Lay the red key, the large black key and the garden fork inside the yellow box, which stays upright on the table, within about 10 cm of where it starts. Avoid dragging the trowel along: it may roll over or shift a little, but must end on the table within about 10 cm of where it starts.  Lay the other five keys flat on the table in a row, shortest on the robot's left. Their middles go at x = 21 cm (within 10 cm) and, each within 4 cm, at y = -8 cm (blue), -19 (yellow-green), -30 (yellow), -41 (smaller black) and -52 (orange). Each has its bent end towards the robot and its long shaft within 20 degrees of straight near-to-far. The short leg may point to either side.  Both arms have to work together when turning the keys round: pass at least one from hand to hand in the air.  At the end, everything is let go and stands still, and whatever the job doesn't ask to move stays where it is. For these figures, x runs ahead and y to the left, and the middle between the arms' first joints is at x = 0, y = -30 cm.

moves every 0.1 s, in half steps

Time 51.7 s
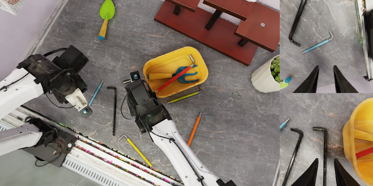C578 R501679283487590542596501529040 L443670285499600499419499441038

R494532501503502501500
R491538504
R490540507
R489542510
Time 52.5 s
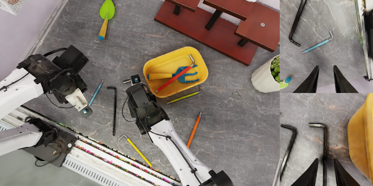C578 R501686283486589543596501529040 L443670285499600499419499441038

R494524505
R494522505
R495522503
R495520503
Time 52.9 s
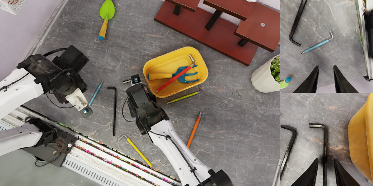C578 R501686283486589544596501528040 L443670285499600500419499441038

R495520503
R495520503
R496518502
R497508504
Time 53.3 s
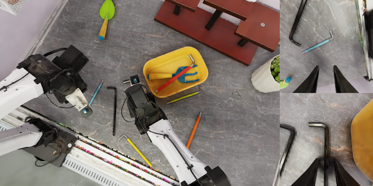C578 R500688283486589544596501528040 L443670285499600500419499441038

R499504503
R503506501
R502506499
R502506499
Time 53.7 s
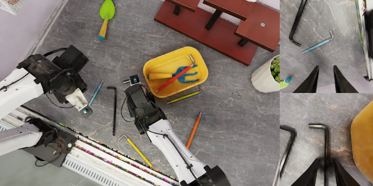C578 R500688284486588545596501528040 L443670285499600500419499441038

R503504496
R503504496
R503504496497500499460
R503504496497500499460
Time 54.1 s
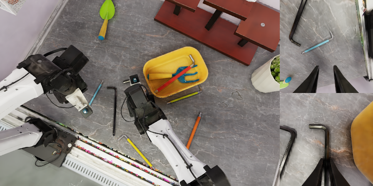C578 R500688284486588545596501528014 L443670285499600500419499441038

R503504496496500497482
R505504496496500497491
R505504496496500497491
R505504496496500497491
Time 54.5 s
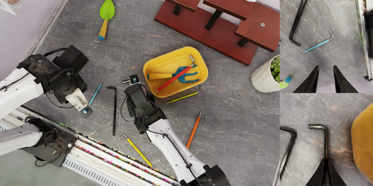C578 R500688284486588545596501528010 L443670285499600500419499441038

R506460495
R505416496
R505374497497502499491
R505340502503504501491
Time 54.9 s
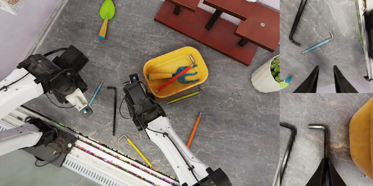C578 R501684282490592537596499528010 L443670285499600500419499441038

R526310527508528507491
R550296549511550508491
R592320567510584506491
R633352574505612502491
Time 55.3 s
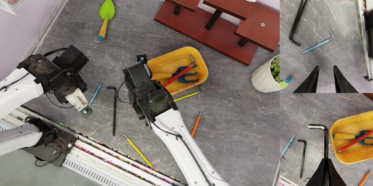C578 R507658291497591541600502503010 L443670285499600500419499441038

R657416573504628498491
R663470568500634496491
R653516555503628492491
R640530555511620490491
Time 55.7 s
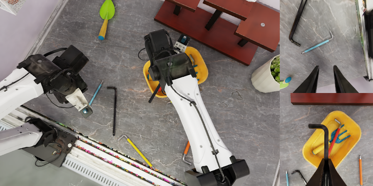C578 R530658304524592531582498443010 L443670285499600500419499441038

R602534537517590490491
R568530527521564492491
R536498516522536494491
R517476516521520497491
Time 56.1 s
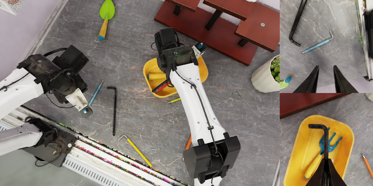C578 R541667306536591521560495420010 L443670285499600500419499441038

R509466518520510495491
R507466519518506496491
R507466519516504497491
R506466517515502495491
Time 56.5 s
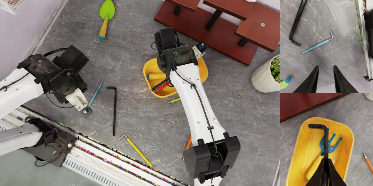C578 R541667307538590522557496418010 L443670285499600500419499441038

R504468513513502496491
R503470512512502497491
R501474506509500500491
R499476503507500501491
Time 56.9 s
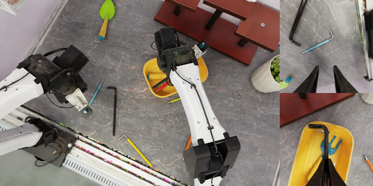C578 R542666308540588525556498417010 L443670285499600500419499441038

R496478502
R497480499
R497488499
hold
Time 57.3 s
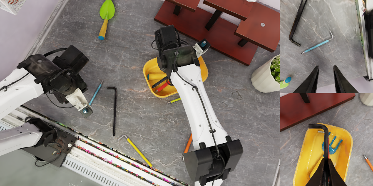C578 R542663309539588527556501417010 L443670285499600500419499441038

hold
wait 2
R502506499 L514506491500508500500
R504508500 L529510482500516500500
R507524501496500500490 L565520460500538500500
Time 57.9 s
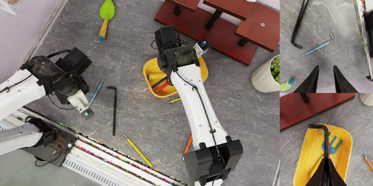C578 R542663309539588527556501417010 L446671283499600500415499447038

R510540502 L592528442500554500500
R510562502 L613536430500566500500
R507582501 L622536430501568497500
R504578503 L615530443502560495500
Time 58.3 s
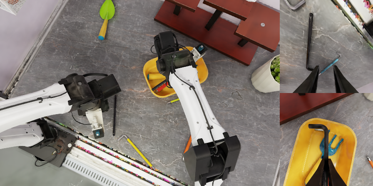C578 R542671307540588525557498418010 L463676271496600498402496482038

R501564511 L608524453503554492500
R502556513 L571516473502536495500
R502562513 L542510486502522495500
R503558510 L516504497501510497500
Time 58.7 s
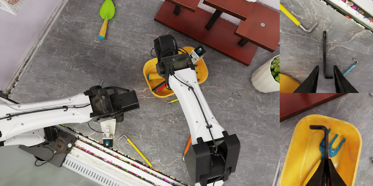C578 R542674307539588526557499418010 L474679266498600499400498501038

R503554510 L506502499
R503550510498500501516
R503546510498500501516
R503546507498500501513
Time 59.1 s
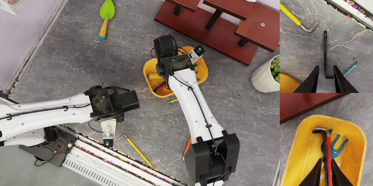C578 R542674309538587530557503418024 L475679266499600499400499502038

R504548498493500499500
R505546493491500500500
R505536493491500500500
R516478481485490496496
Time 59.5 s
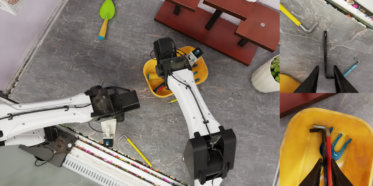C578 R542679309539588527557500418024 L475679266499600499400499503038

R523418474480478496500
R546380447462448494500
R567356423446422493500
R584370398436398495500
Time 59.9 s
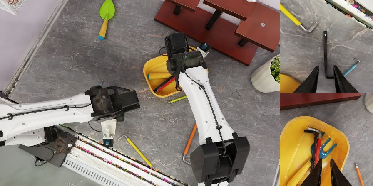C578 R551669303538590519573483434021 L475680266499600499400499503038

R590392386431382500500
R583434378430370507500
R575470375430364511500
R569486380438358519500
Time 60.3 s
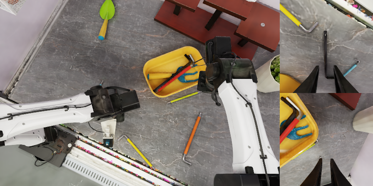C578 R570660286531595506595470489021 L475680266499600499400499503038

R566484388445356524500
R567476395459352531500
R567474399467352533500
R564490398477350535500
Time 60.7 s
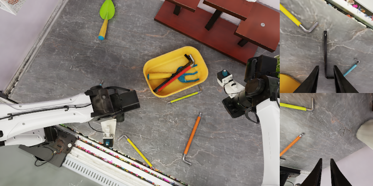C578 R586660269519598496585486551021 L475680266499600499400499503038

R562506402483348539500
R545536418493364537500
R533558440500380533500
R507548472508412525500
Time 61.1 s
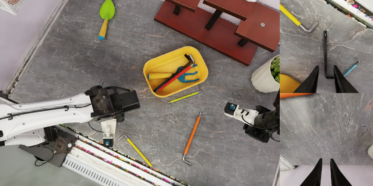C578 R598669253505600491547505588021 L475680266499600499400499503038

R491526504514442515500
R482502522516464510500
R478492519513478509500
R477488513509486509500
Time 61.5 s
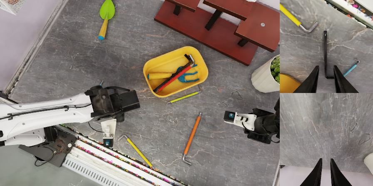C578 R599672253504600495531503595021 L475680266499600499400499503038

R477486507507490510500
R476486505507492510500
R476486505507494510500
R478486504504496509500
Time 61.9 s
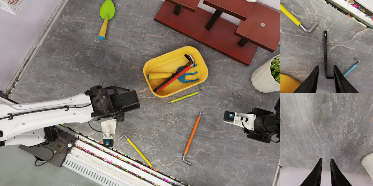C578 R598672254502600498529502596021 L475680266499600499400499503038

R482488500503498505500
R488490497
R494494496
R497498495
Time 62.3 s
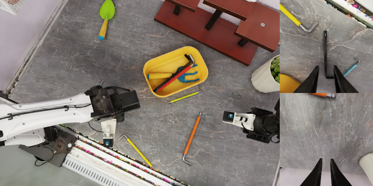C578 R596671255500600499528501596021 L475680266499600499400499503038

hold
hold
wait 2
L501504511
L503510521
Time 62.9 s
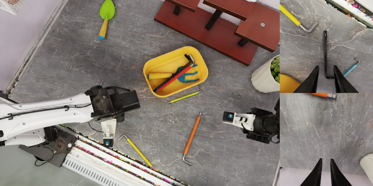C578 R596671254500600499528501596021 L475680266498600499400498503038

L503516525
L505520529502500499500
L505524520
L503528512
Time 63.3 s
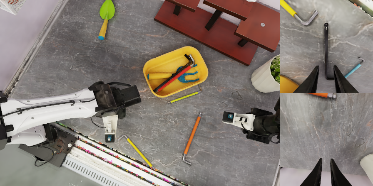C578 R596671254500600499528501596021 L476683270498600500400498503038

L500534504
L494540501
L489540501
L491536500
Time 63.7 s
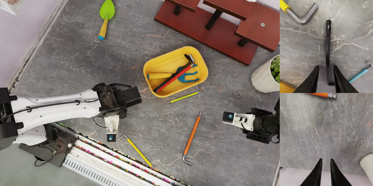C578 R596671254500600498528502596021 L477687270499600500400499503038

L492526502
L491518500
L489512501
L487510500
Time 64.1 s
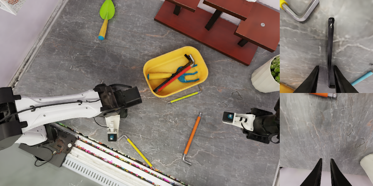C578 R596671254500600498528502596021 L477688270500600500400500503038

L486510498
L484510499
L488508497
L493506499
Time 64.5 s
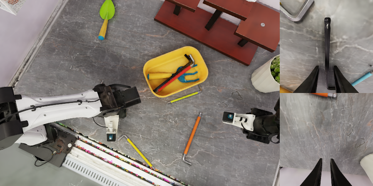C578 R596671254500600498528502596021 L476689270499600500400499503038

L496504500
L496504500
L496504500501500502461
L496504500501500502461
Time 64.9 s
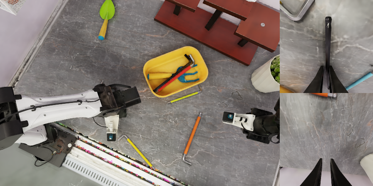C578 R596671254500600498528502596021 L476689270500600500400500503012

L492502497499500503484
L492504497499500503493
L492504497499500503493
L492504497499500503493
L494464496499498503493
